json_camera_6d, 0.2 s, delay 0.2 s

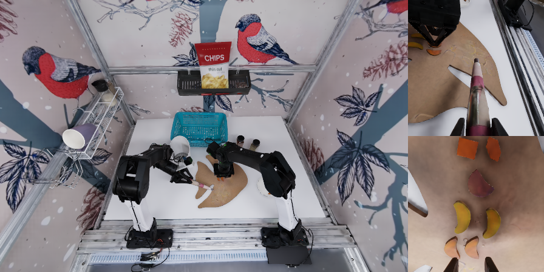R 104 225 918, 3 65 76, 100 -3 -1, 23. L -71 222 839, 81 54 23, -11 52 -85, 24. Camera 891, 0 -63 -77
{"right": {"position": [0.104, 0.225, 0.918], "rotation": [-0.022, -0.757, 0.653, 0.999, -0.034, -0.005], "gripper": 0.023}, "left": {"position": [-0.071, 0.222, 0.839], "rotation": [0.578, -0.662, -0.478, -0.109, 0.517, -0.849], "gripper": 0.024}}

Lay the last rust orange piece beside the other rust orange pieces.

{"right": {"position": [0.178, 0.233, 0.888], "rotation": [0.173, -0.750, 0.639, 0.985, 0.122, -0.123], "gripper": 0.030}, "left": {"position": [-0.071, 0.222, 0.839], "rotation": [0.578, -0.662, -0.478, -0.108, 0.518, -0.849], "gripper": 0.000}}
